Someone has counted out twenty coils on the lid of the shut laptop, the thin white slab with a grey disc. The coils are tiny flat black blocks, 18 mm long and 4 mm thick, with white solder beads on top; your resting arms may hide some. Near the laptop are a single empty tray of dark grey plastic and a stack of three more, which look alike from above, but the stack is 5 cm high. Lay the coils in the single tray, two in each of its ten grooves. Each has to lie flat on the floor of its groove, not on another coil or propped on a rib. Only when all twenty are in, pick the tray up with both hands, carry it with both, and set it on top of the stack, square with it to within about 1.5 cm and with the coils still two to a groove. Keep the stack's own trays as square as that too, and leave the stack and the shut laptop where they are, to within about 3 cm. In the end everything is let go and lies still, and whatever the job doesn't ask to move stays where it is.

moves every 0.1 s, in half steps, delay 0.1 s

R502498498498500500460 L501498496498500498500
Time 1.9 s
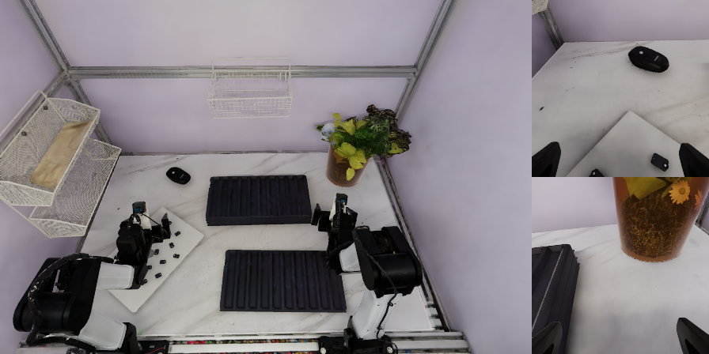C550 R560706391506530595599506492094 L405705379487534593599508511093

R505494497496500499460 L499496494
R512484492488502498460 L501488484493500495500
R519470487484504497472 L501480476489500492500
R525456484480504496482 L503474464481502490500
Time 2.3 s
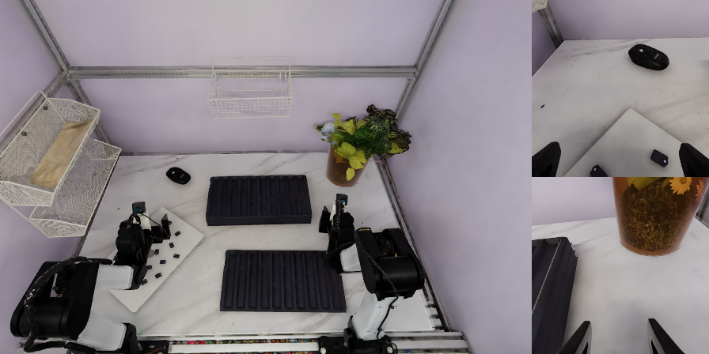C550 R560707390506535594599506491038 L405704378487536592599508511093

R530456483474506497495 L504480456476502489500
R533466476464506497500 L505486450468502488500
R532474469458506498500 L504486446463502489500
R534480462453504499500 L505486440459504488500
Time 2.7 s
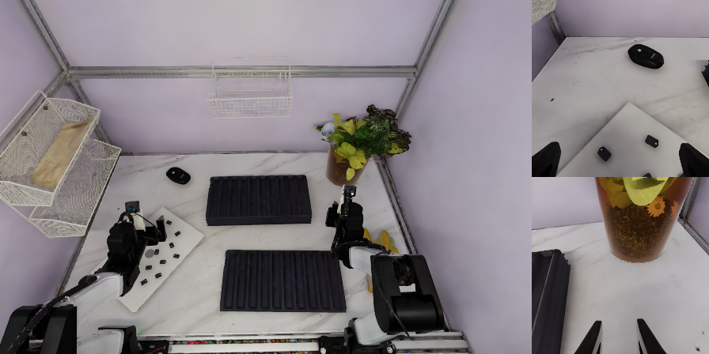C550 R565697389510542590599504487028 L405697372489542590599505510093

R535484456451504501500 L505488432456504488500
R536482450447506502500 L506488424451504489500
R535474445446506504500 L507488418449504490500
R535468442446506508500 L509484408447504492500
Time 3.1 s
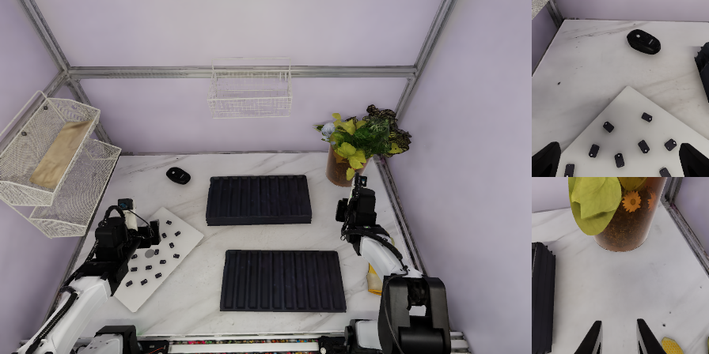C550 R572691385513559579598502482027 L405690364491556582600503508093

R538464438443506510500 L508480402445504492500
R539462432441506511500 L508476396443504491500
R538464430439506513500 L506474391442504493500
R534476425436504514500 L508478396446506494500
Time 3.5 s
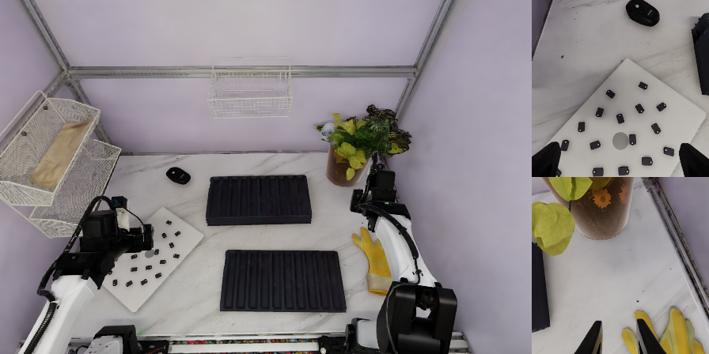C550 R580680381515575564597502475027 L405683353494573569600502506093

R531482420434504516500 L508484402450506495500
R522486425440504515500 L507496422458504496500
R515484430446502514500 L508500438468504496500
R503494440457500512500 L506504458478504496500
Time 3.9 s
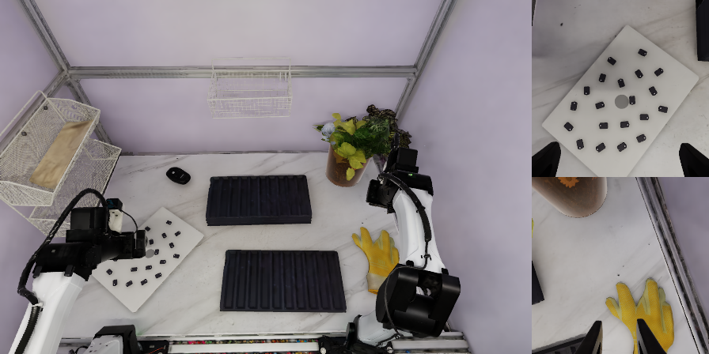C550 R588673375513589543595501470027 L406679342496585553600502505093

R499498449468498510500 L505500474486504497500
R495504460476498508500 L503496486492502499500
R493504472485498505500 L503492493
R495500485491498502500 L503488494
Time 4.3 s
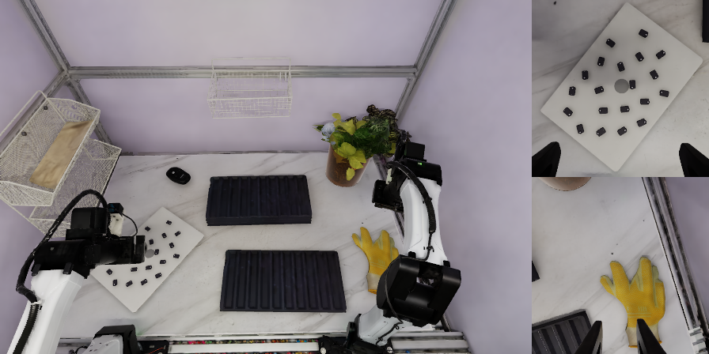C550 R589672370510595531595500469027 L406681338497588547600502504093

R496500489493498503500 L503488496
R497498493 L502490498
R497498493 L502496498
R499498496
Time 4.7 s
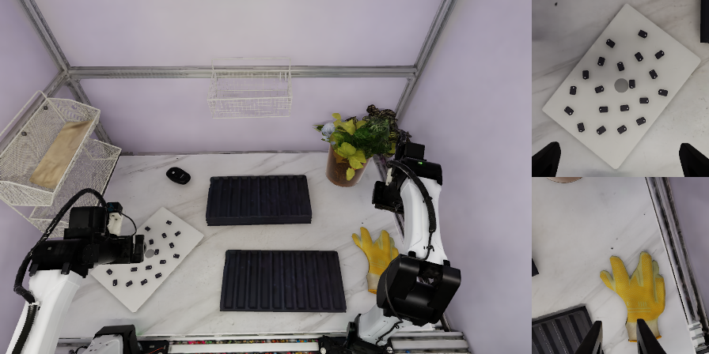C550 R589672369509595529595500469027 L406679338497588547600502504093

hold
hold
hold
hold
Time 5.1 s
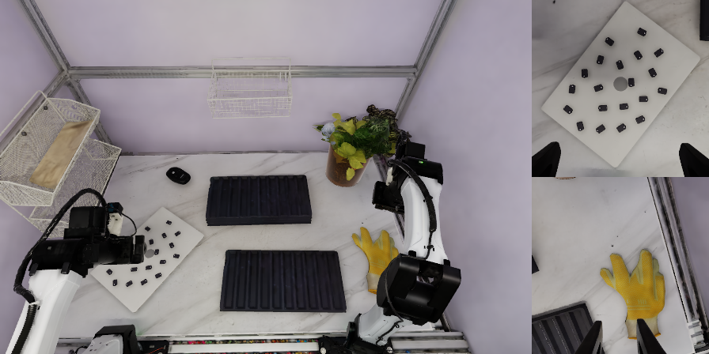C550 R588672368508596527595501470027 L406679338497589546600501503093

hold
L504498509502496498460
L509498518502490498460
L524516547502472498460
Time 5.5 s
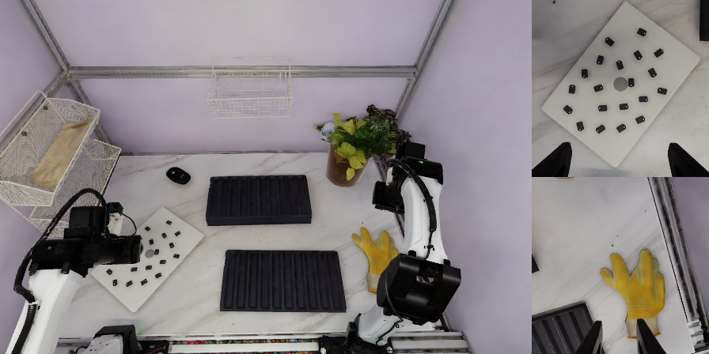C550 R588672368508596527595501470027 L407679338498589546600501503064

L537534576504456499480
L542558604511440496490
L539578619516424493500
L532588620518422493500
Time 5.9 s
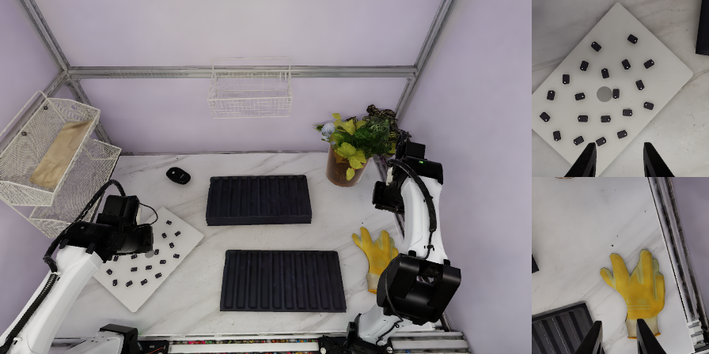C550 R588672368508596527595501470027 L415686348493591542599500516035

L530584611522426492500
L523580602520434492500
L523574592520440494500
L518560577515450495500
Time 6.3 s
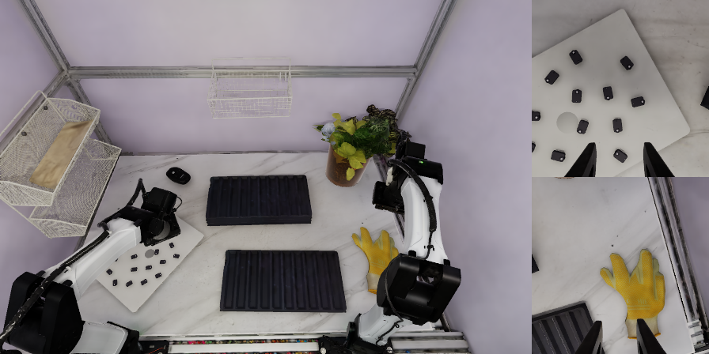C550 R588672368508596527595501470027 L422702363483590539590497545035

L516544568515460497500
L507526550514470499500
L500518533510478502500
L497510516507484503500
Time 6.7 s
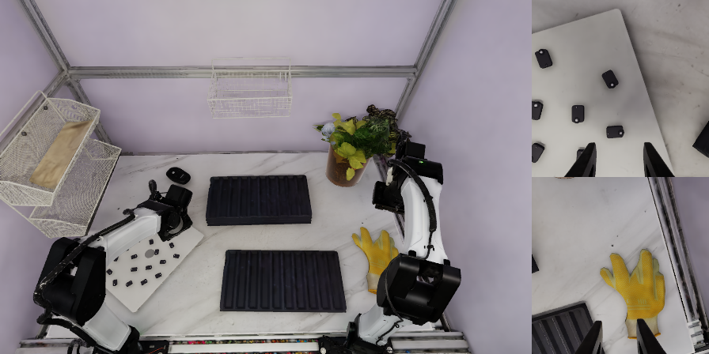C550 R588672368508596527595501470027 L426711372479590539581494559035

L494504509505488505500
L493502505505492505500
L491502504503494507500
L491504502503494507500
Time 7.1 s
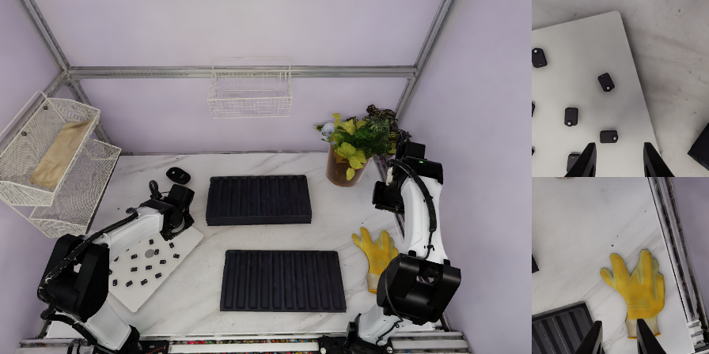C550 R588672368508596527595501470027 L426711373479589539579492561035

L491504502503494507500
L494502501501496504500
L494502499
L496502499
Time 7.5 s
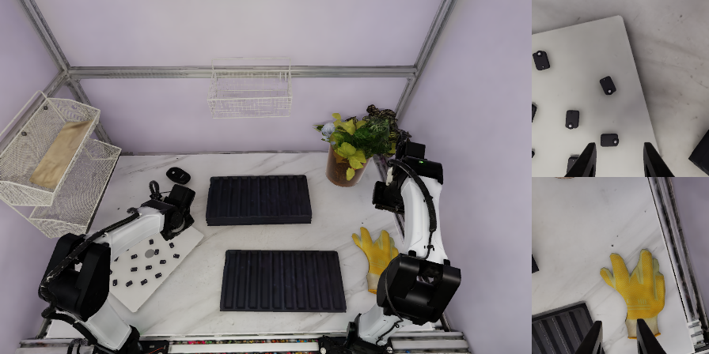C550 R588672368508596527595501470027 L426712373476589540578493563035

hold
hold
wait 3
L499524494493500503500
L496548487487502506500
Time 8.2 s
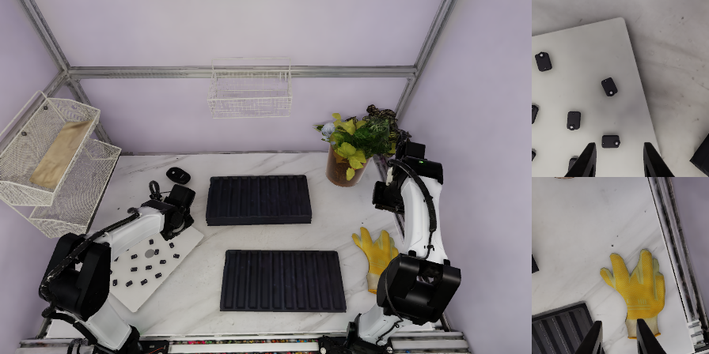C550 R588672368508596527595501470027 L425712373475588540577493563035

L497552485485502505500
L497544485487502504500
L496526487491502502500
L498516489
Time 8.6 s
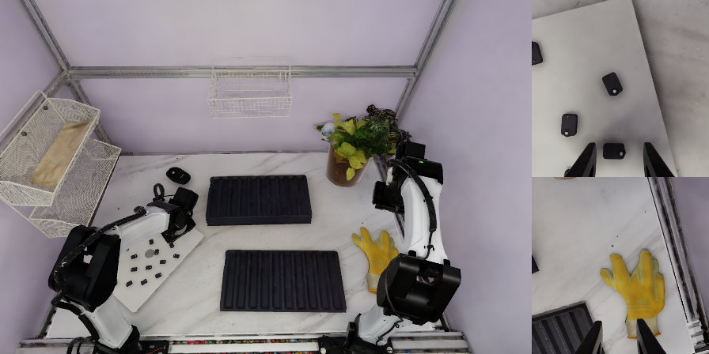C550 R588672368508596527595501470027 L425718373473590535578499563035

L498512487
L498510487
L498510489
L498510489
L498510489
L498508489
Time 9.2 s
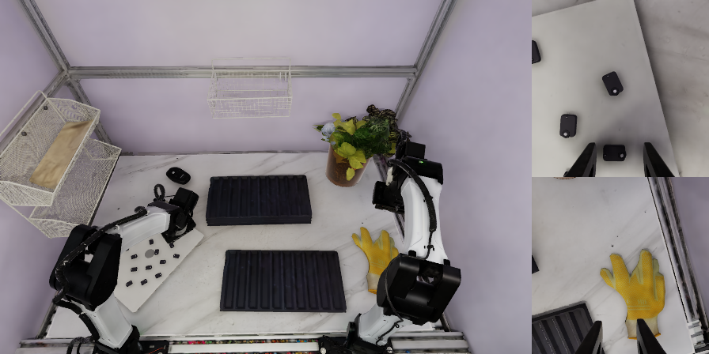C550 R588672368508596527595501470027 L425719372473590534578499563035

L500506492
L499502496
hold
hold
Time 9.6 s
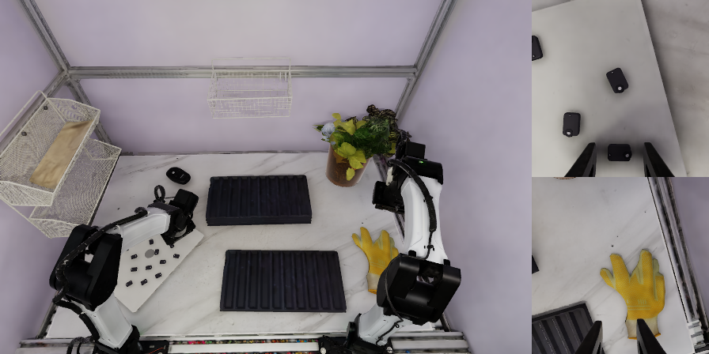C550 R588672368508596527595501470027 L425720371473590533578501563035

hold
L500500498500500498475
L500500498500498498475
L503478505507498495487
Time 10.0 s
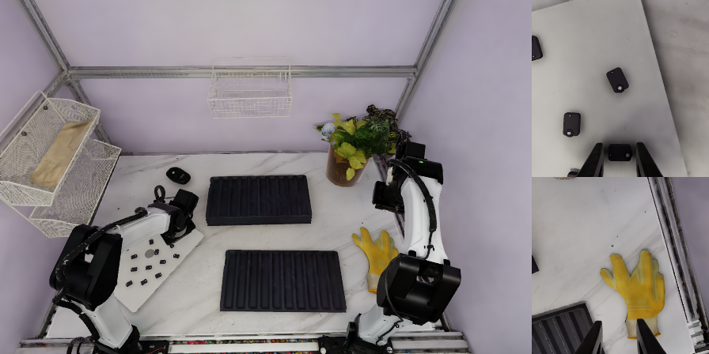C550 R588672368508596527595501470027 L425720371473591533578501563020

L504456511513498494493
L519434510520506492493
L533416508526514491493
L572418493524534492490
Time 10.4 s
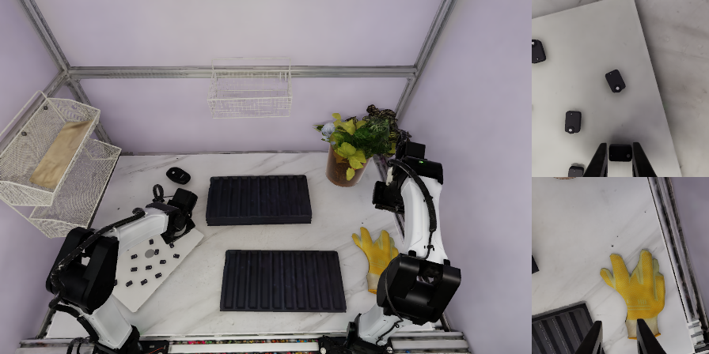C550 R588672368508596527595501470027 L425716372475590537579497562017

L607432484519552495490
L642454472514572499490
L659468467514582501490
L667472466514588501490
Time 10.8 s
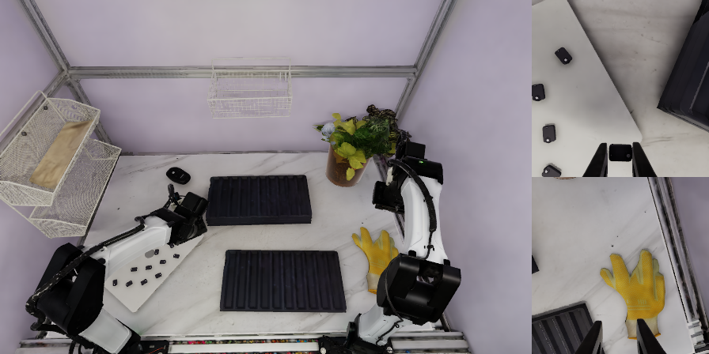C550 R588672368508596527595501470027 L443708367488587548593492537017

L671468469516590499490
L672466471519592495490
L678468475519594495490
L686472476519594495490
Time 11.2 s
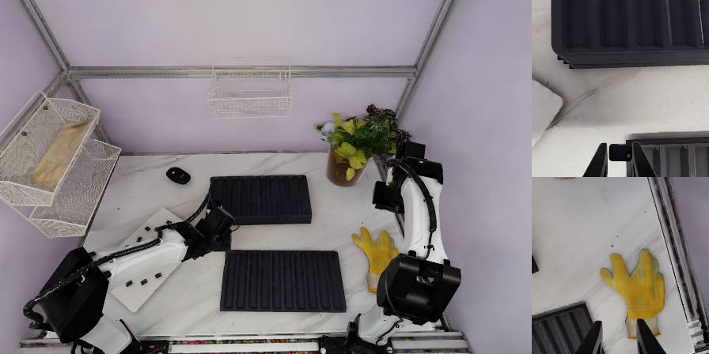C550 R588672368508596527595501470027 L468707359511585551599494489017

L692472477519596495490
L696470474519598495490
L695468472517600495490
L695474468515600495490
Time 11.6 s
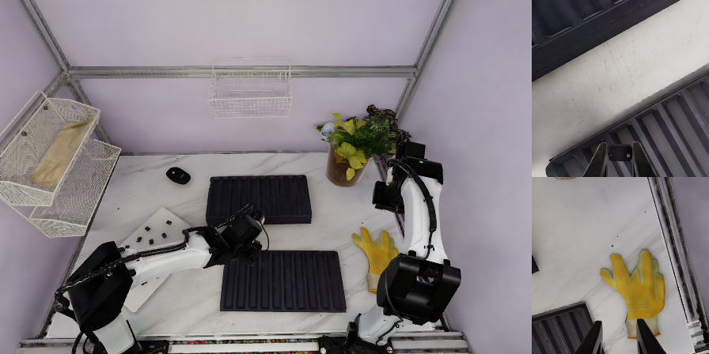C550 R588672368508596527595501470027 L494708353532584543582498443017

L692480463513600494490
L679488456511598496490
L666496452508596500490
L641502453506586501490
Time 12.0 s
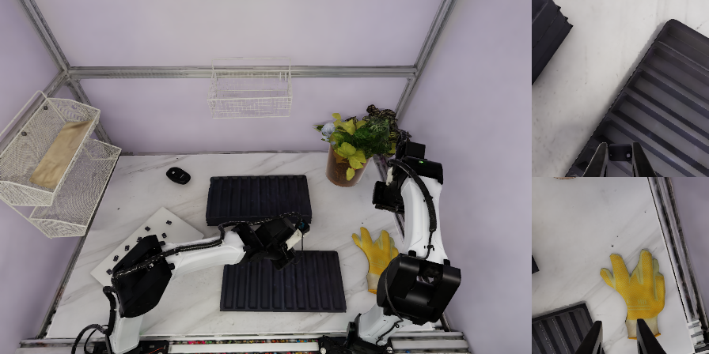C550 R588672368508596527595501470027 L523709348549583527547501412017

L623504454504578501490
L589508458502562502490
L568508462500550502490
L542506471498536502490
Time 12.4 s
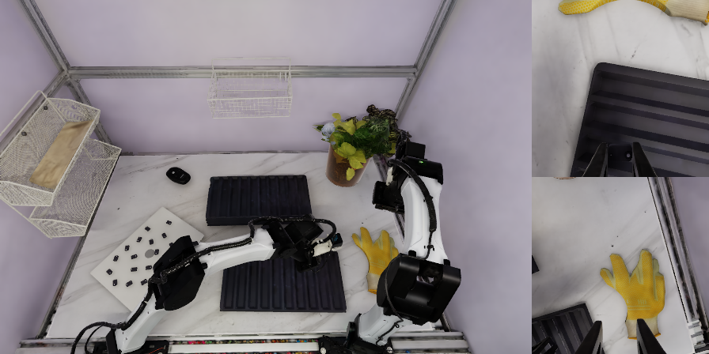C550 R588672368508596527595501470027 L542711343554584511513504401017

L531502477496526499490
L519496485496516497490
L516490489497510495490
L516488491497508493490
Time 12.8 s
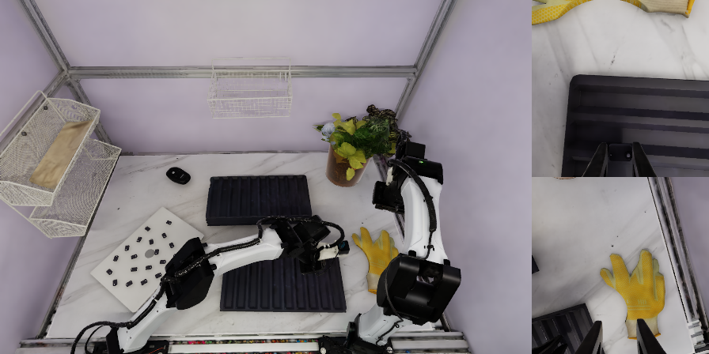C550 R588672368508596527595501470027 L545714341552585504502504400017

L518486493497506493490
L519484495500504492490
L519484495500504492490
L517488497499504494490
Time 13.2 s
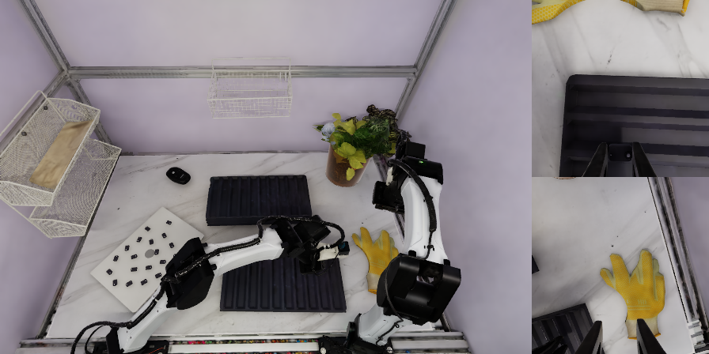C550 R588672368508596527595501470027 L545714341552585503500503400017

L515490497499502494490
L511494498
hold
hold
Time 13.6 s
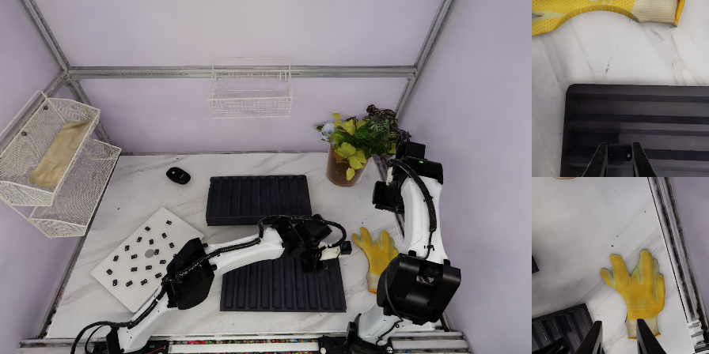C550 R588672368508596527595501470027 L546712340554584501499502400017

hold
hold
hold
hold
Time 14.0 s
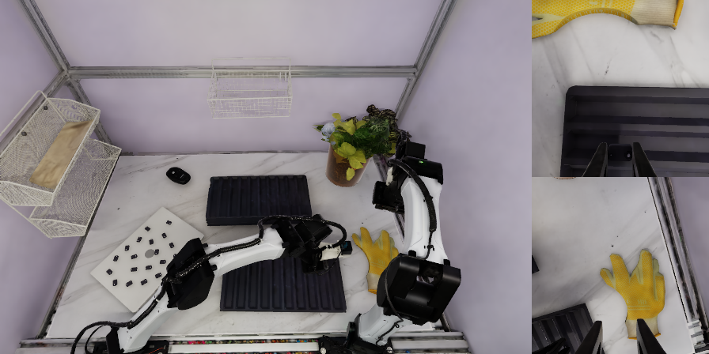C550 R588672368508596527595501470027 L547712340555584501499503400017

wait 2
L494524499497500506490
L493546497496500509490
L493554495496500509490
L493548497496500509490
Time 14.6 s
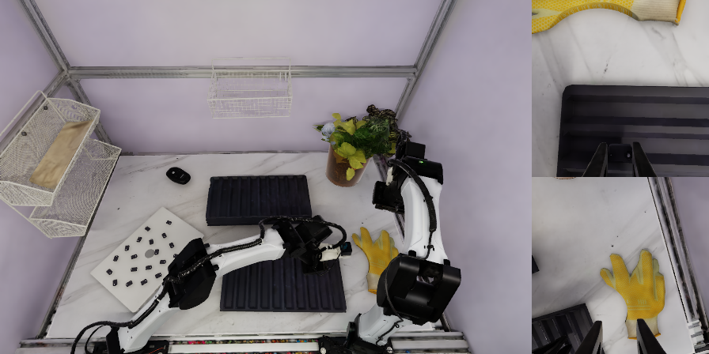C550 R588672368508596527595501470027 L547715340553585501499502400017

L494526497
L494510497
L496504499
L496502497
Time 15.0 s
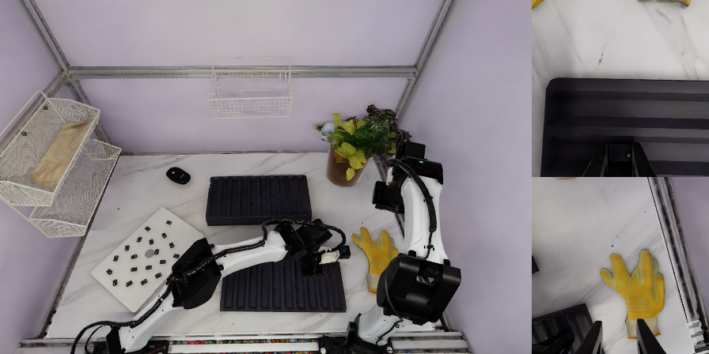C550 R588672368508596527595501470027 L546719340551586500498500400017

L496502497
L496502497
L496502499
L496502499
L496502499
L496502499
L496502499
L496502499
L496502499
L496502499500500502514
L496502499500500502511
L500472502503500496509
L503444505506500491500
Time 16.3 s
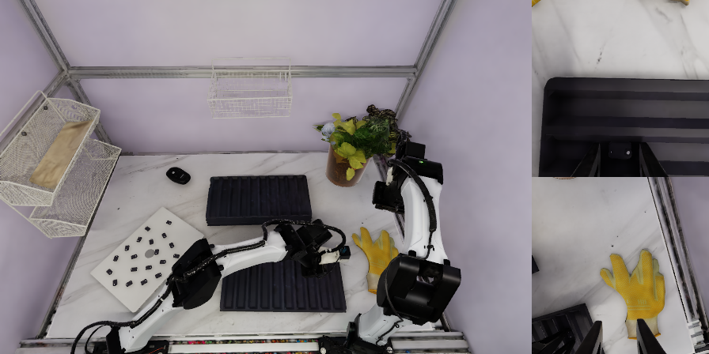C550 R588672368508596527595501470027 L546719339551586499498500400028

L505414505507500485500
L509386506510500479500
L503376507510498478506
L497384507510496478506
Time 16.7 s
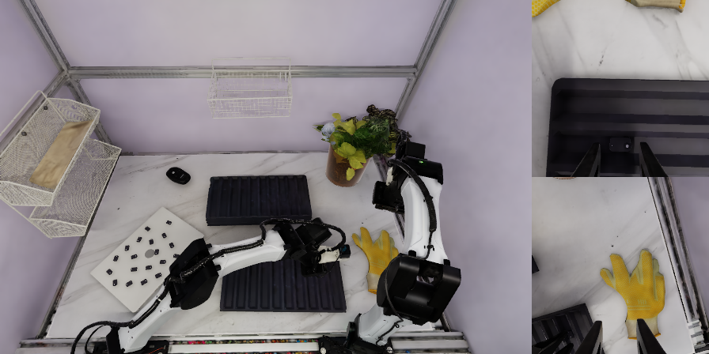C550 R588672368508596527595501470027 L546715339553585501498502400029

L470404511508486481500
L452422515507476483500
L425430522505464483500
L411428530506454479500
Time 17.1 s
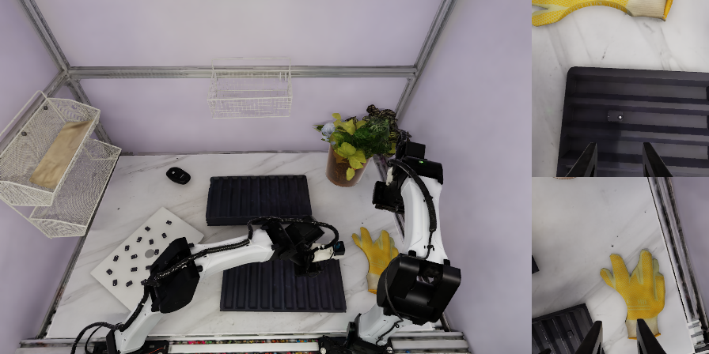C550 R588672368508596527595501470027 L539708337554584504503503400033

L394428543507444475500
L387430550509438473500
L379438550509434473500
L373446549507432475500
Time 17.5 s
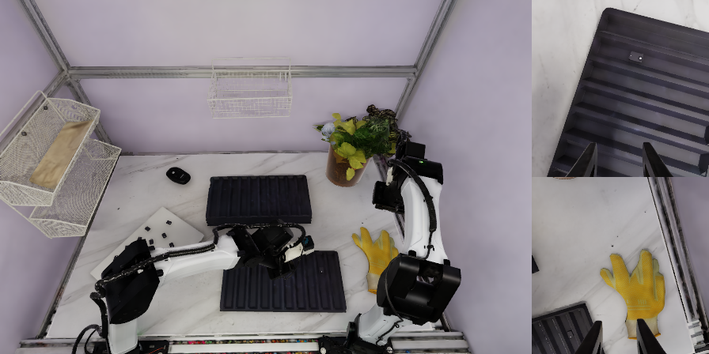C550 R588672368508596527595501470027 L517705338553583517528502404033

L360454549504428476500
L352460549504426480500
L343468544501424486500
L340476541500424490500
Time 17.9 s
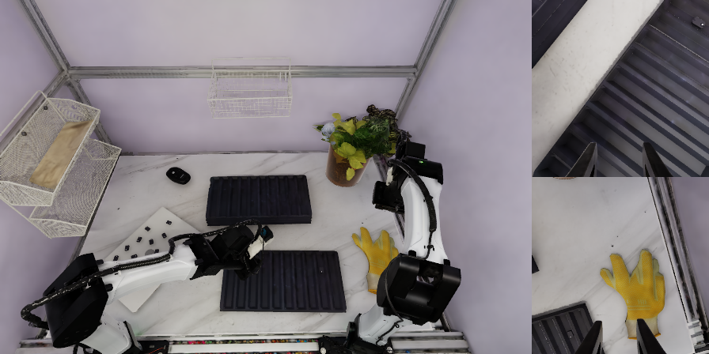C550 R588672368508596527595501470027 L491704341547582534559499419033

L334486536497426493500
L326498528494426499500
L321506523491426502500
L319512519491428504500
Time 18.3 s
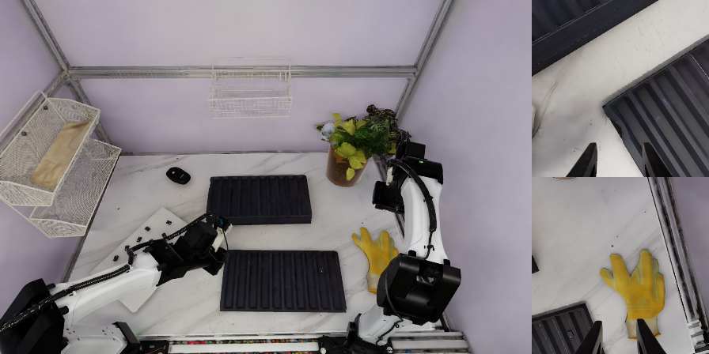C550 R588672368508596527595501470027 L464703346533582547585496447033

L320516517491430504500
L319520513491430504500
L320522513493432503500
L325520512495434503500
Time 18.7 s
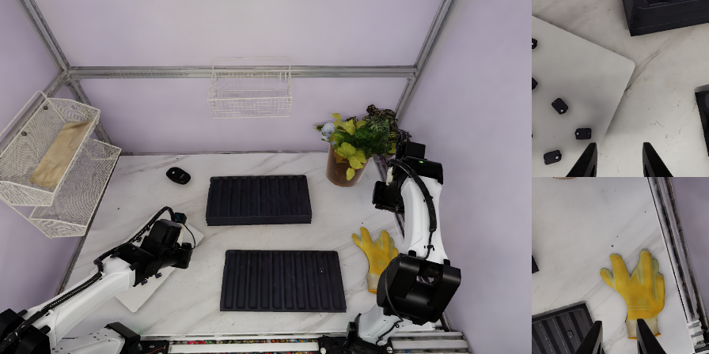C550 R588672368508596527595501470027 L435707349511585551599496485033

L333518511498438502500
L343514513500444502500
L369512516502456502500
L393512518504464501500
